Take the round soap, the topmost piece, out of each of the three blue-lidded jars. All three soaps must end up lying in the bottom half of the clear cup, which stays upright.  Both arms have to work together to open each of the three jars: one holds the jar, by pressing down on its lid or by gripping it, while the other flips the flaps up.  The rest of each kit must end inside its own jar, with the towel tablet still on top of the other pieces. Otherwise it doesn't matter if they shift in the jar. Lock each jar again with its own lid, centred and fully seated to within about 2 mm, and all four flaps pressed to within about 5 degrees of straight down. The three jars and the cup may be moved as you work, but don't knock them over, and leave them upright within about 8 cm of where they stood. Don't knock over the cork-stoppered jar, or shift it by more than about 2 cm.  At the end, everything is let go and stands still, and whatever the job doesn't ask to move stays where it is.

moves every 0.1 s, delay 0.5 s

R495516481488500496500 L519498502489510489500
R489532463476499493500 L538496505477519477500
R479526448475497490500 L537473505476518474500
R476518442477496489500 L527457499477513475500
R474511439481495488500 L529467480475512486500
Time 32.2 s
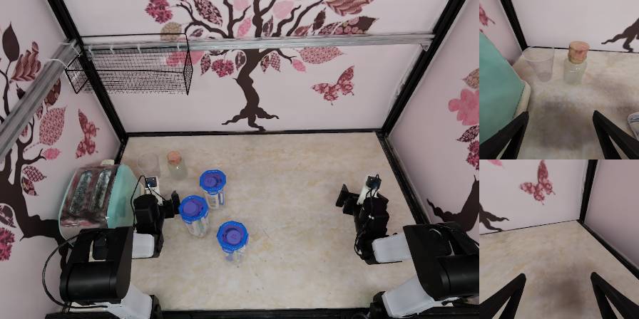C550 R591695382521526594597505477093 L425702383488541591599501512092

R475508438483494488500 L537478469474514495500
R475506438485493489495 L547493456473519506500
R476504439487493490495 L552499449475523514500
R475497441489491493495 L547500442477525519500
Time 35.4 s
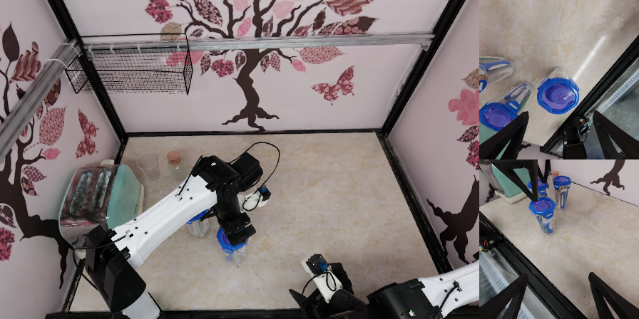C550 R532677305448558563577499564087 L490675337508600504551499414092

L492528498500499500500
L493515498
L497504500502500498500
L500497502503500497500
L500497501502500497500
L499497500502500498500
L498497499
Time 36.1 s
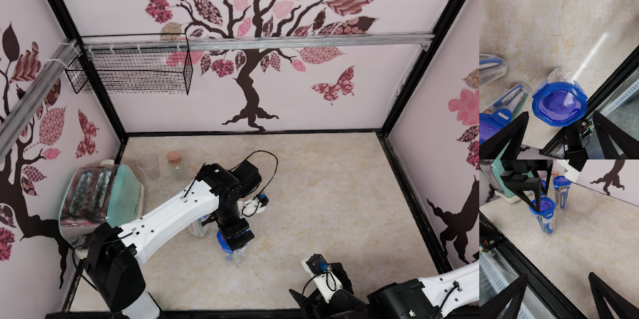C550 R532677305448558563577499564087 L488683336506600502551499414092

L498498499
L498500499
hold
hold
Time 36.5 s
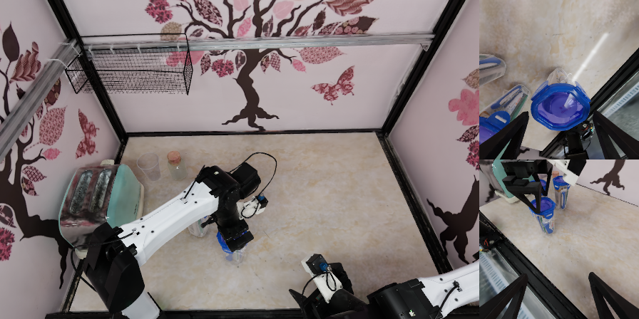C550 R532677305448558563577499564087 L488684337506600503551499414092

hold
hold
hold
L502503501500501499500
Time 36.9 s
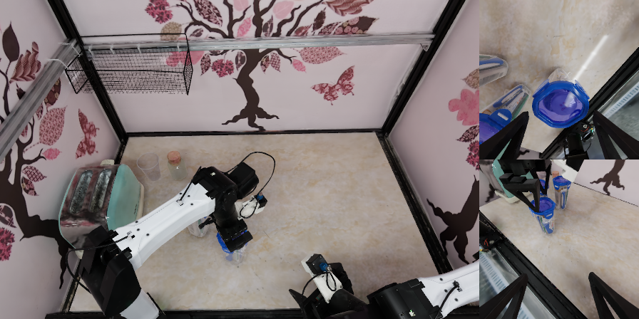C550 R532677305448558563577499564087 L488683337508600504551499414092

L503505502501502499500
L503507503501503499500
L503508503501503499500
L502508502500503500500
L501509500
L501506500
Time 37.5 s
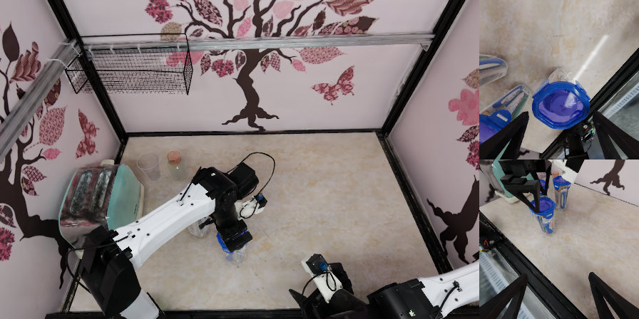C550 R532677305448558563577499564087 L488684337508600504551500414092

L501505500
L502501501
hold
hold
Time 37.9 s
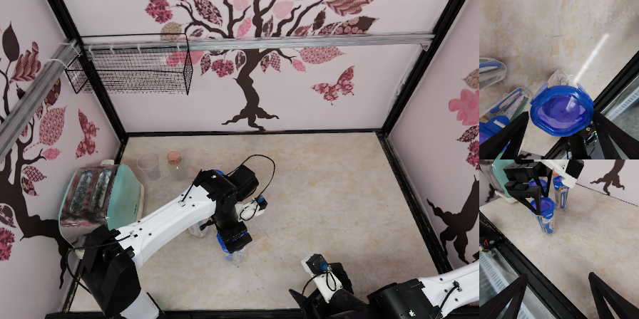C550 R532677305448558563577499564087 L488686337508600505548500412092

hold
hold
L501501500499500500486
L501501500499500500486
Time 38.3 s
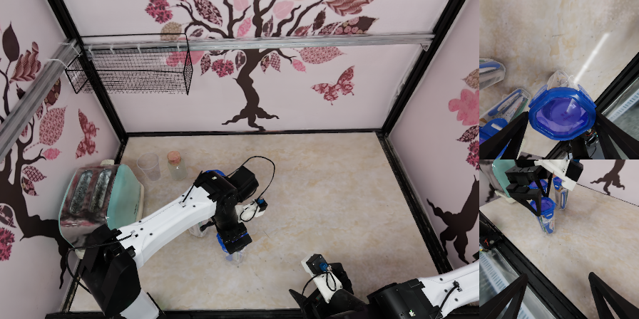C550 R531677305448558563577499564087 L488687337508600504548500412092

L501501500499500500491
L501501500499500500492
L501501500499500500493
L501501500499500500493
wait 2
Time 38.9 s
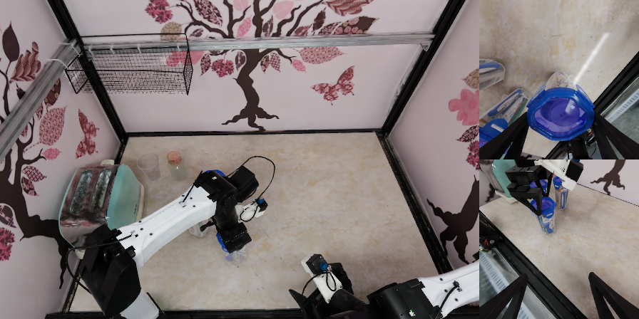C550 R531677305448559562577499564087 L488687337508600504548500412086

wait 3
L496493496498497502490
L492486492496495504490
L498477495498488503490
L504469498500481501490
L518468500503474499490
L528471501504469499490
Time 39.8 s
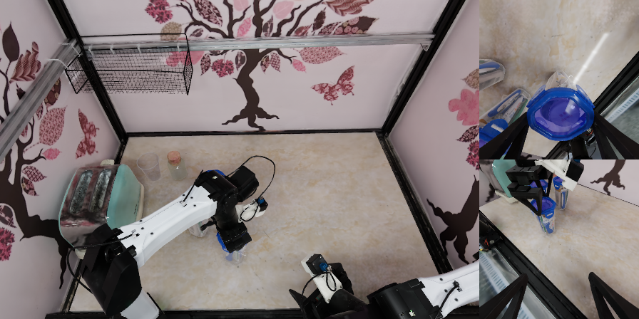C550 R531677305448559562577499564087 L488687337508600504548499412086

L536481497503466501490
L537488495503463502490
L537492494503463502490
L536492495503464502490
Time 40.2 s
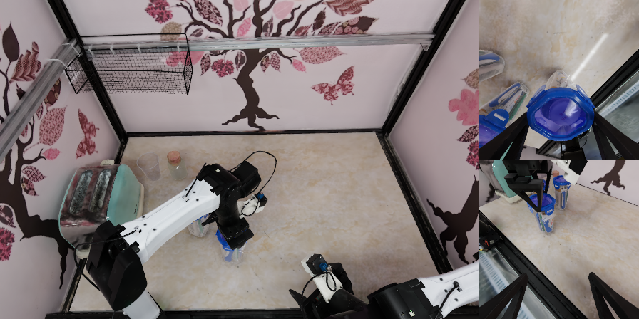C550 R531677305448559562577499564087 L489683337506600501557498418086

L538490499504469500490
L539489502506473498490
L533491504507480497490
L527493506507486496490
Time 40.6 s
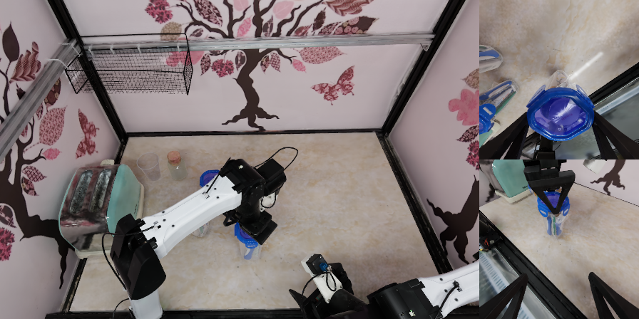C550 R531677305448559562577499564087 L503679336505600503577498436086

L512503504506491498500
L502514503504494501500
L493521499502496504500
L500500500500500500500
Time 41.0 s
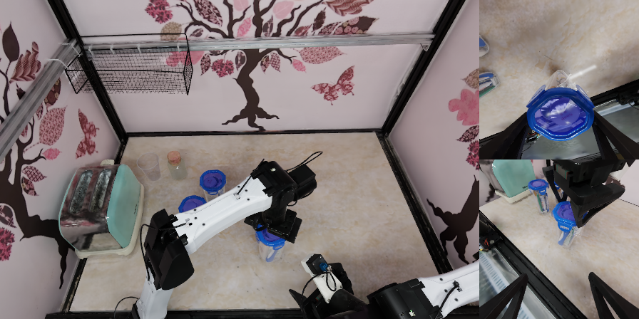C550 R531677305448559562577499564087 L518680336505600505591498458083

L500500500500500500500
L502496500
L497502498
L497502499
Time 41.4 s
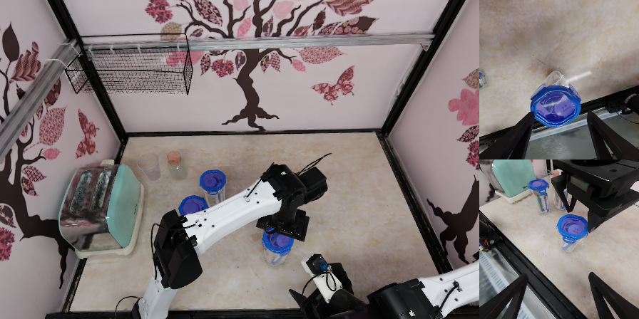C550 R531677305448559562577499564087 L522682336506600507594497465076

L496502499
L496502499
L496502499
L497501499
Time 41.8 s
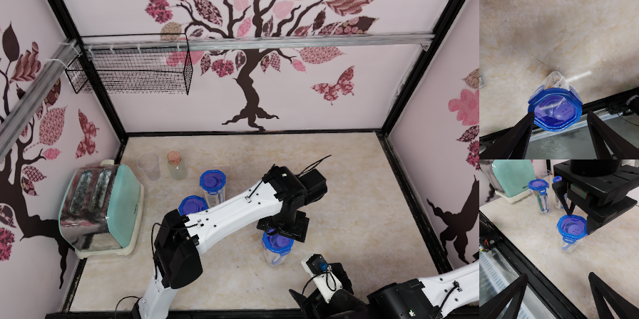C550 R531677305448559562577499564087 L523683336506600506594496466076

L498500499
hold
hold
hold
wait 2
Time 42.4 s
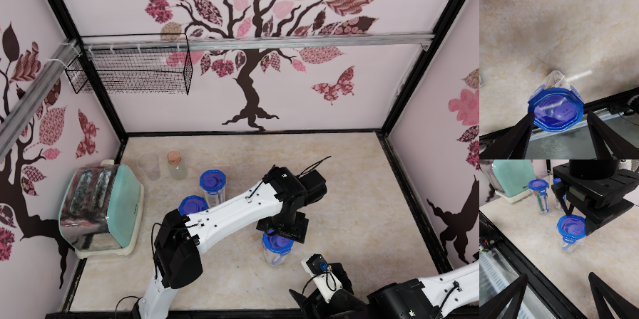C550 R531677305448559562577499564087 L523684336506600506594497466076

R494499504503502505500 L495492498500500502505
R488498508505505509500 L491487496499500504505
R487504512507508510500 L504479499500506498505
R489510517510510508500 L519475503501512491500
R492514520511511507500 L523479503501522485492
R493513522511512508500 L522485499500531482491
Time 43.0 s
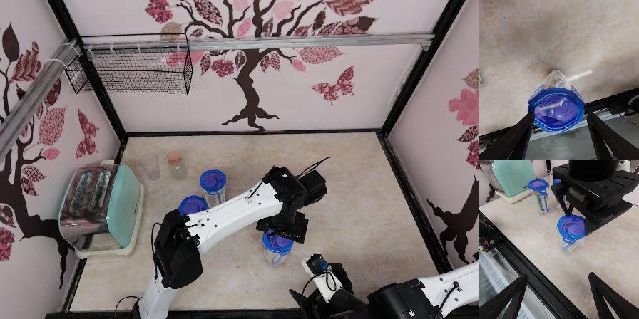C550 R531677305448558562577500564087 L522684335505600505594497466076

R494513522511512509500 L516489496500538478468
R495511522511512509500 L513482496503542473473
R496512521511512508500 L512477497506544468460
R497512521511512508500 L514476497509546464472
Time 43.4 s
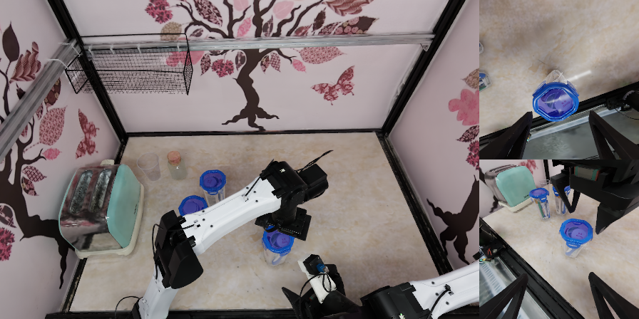C550 R527679306447552567580504560087 L524677336509599507592495460080

R499513520510512507500 L513484497511544465464
R502514520509511506500 L511490496512542467478
R505515517508510502500 L506499496509533473493
R509517516508509498500 L500504496506525479500
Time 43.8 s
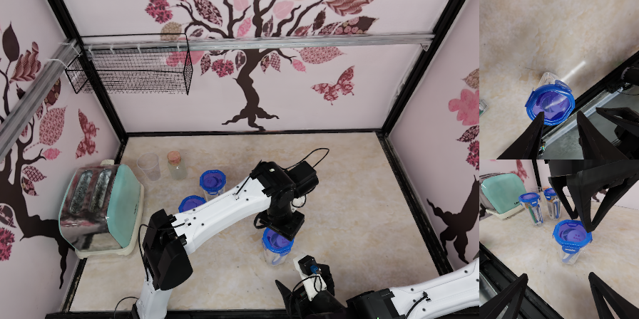C550 R525685312452544576585503552087 L524679334523597498573482434041

R509511511506506498500 L503499498504516484500
R509505509505505499500 L508491500504511487500
R508500506504503500500 L512484500504507489500
R508500506504503499500 L510485500503505490500
